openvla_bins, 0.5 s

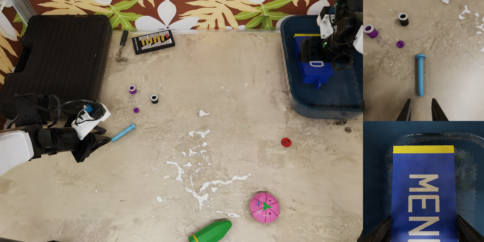R 396 -188 816, 4 4 100, 100 2 -4, 81. L -205 40 731, 60 -3 80, 58 71 -41, 27. Camera 703, -4 -47 -88

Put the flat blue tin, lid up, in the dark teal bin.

128 128 128 128 128 128 192 128 128 128 128 128 128 73
